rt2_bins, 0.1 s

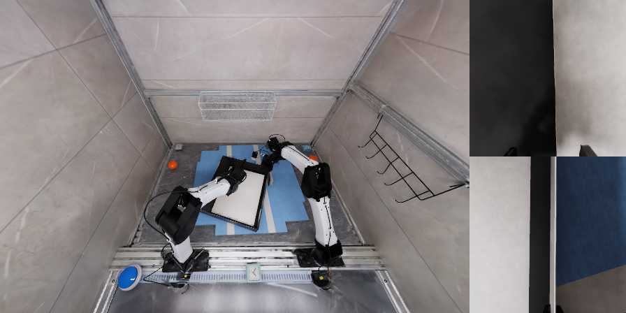R 475 -99 52, 5 45 -89, 94 -33 -11, 3. L 361 150 74, 53 32 -78, -30 -79 -53, 42. Camera -42 90 799, 64 -2 -77, -3 -100 0

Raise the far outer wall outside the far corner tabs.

0 128 128 128 128 128 128 255 128 128 128 127 128 128 137
